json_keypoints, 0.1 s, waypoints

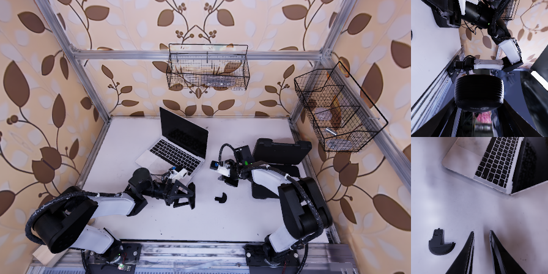R 310 -117 64, 28 58 -77, 96 -22 18, 22. L 154 6 191, -21 -98 -1, 2 -2 100, 57. Camera -130 -58 888, 63 2 -77, 1 -100 -1
{"right": {"points": [277.1, -186.5, 156.3, 290.0, -112.5, 60.4, 330.6, -121.8, 68.0]}, "left": {"points": [178.8, 123.7, 192.7, 154.4, 5.8, 229.7, 152.8, 7.1, 152.8]}}

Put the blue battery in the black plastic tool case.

{"right": {"points": [273.4, -172.3, 191.4, 296.5, -75.2, 121.6, 331.5, -76.6, 143.6]}, "left": {"points": [178.8, 123.6, 192.2, 153.5, 6.2, 209.3, 153.0, 6.6, 172.9]}}
